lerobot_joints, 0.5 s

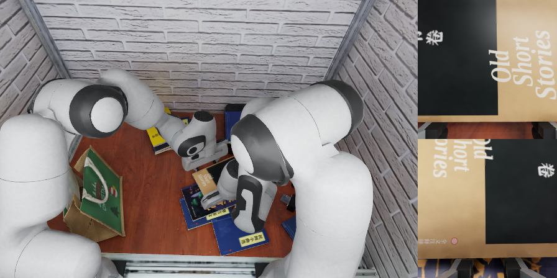R joints 51 21 -25 -165 -36 195 80, 287 -119 30, 13 7 -99, 48 -88 0, 26. L joints -9 38 -26 -121 24 151 145, 435 -45 32, -9 -5 -100, -47 88 0, 75. Camera -115 -40 891, 63 -1 -78, 1 -100 3
{"right_j1.pos": 50.7, "right_j2.pos": 21.0, "right_j3.pos": -25.3, "right_j4.pos": -164.8, "right_j5.pos": -35.6, "right_j6.pos": 195.5, "right_j7.pos": 79.5, "right_grip.pos": 34, "left_j1.pos": -9.5, "left_j2.pos": 38.3, "left_j3.pos": -26.2, "left_j4.pos": -120.9, "left_j5.pos": 23.5, "left_j6.pos": 151.0, "left_j7.pos": 144.6, "left_grip.pos": 97}

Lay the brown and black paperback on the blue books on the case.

{"right_j1.pos": 50.7, "right_j2.pos": 20.7, "right_j3.pos": -25.2, "right_j4.pos": -162.3, "right_j5.pos": -35.1, "right_j6.pos": 195.2, "right_j7.pos": 79.8, "right_grip.pos": 33, "left_j1.pos": -9.6, "left_j2.pos": 37.4, "left_j3.pos": -28.1, "left_j4.pos": -123.3, "left_j5.pos": 22.9, "left_j6.pos": 151.0, "left_j7.pos": 144.0, "left_grip.pos": 99}
